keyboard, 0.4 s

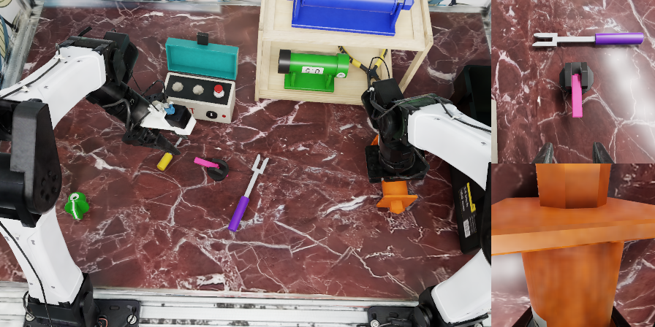R 299 791 324, 26 97 2, 97 -26 -1, 46. L -126 734 369, 64 74 -22, -36 3 -93, 33. Camera 822, 1 91 41, 100 -1 0

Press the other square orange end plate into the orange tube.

R> d1 x46
